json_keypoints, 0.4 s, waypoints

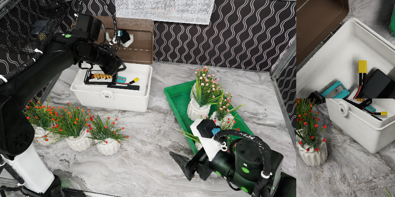R 160 -92 242, 56 74 -37, 80 -60 0, 100. L 449 161 238, 56 -41 -72, -70 -70 -15, 46. Camera -75 -21 720, 61 9 -79, 14 -99 0
{"right": {"points": [93.1, -181.4, 286.5, 112.7, -56.3, 242.2, 208.2, -128.6, 242.3]}, "left": {"points": [381.3, 210.8, 324.6, 425.5, 138.4, 233.6, 471.7, 184.3, 243.4]}}

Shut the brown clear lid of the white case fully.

{"right": {"points": [93.1, -181.5, 286.5, 112.5, -56.2, 242.6, 208.3, -128.6, 242.6]}, "left": {"points": [398.1, 106.6, 327.3, 490.0, 59.0, 258.6, 503.0, 122.2, 262.6]}}
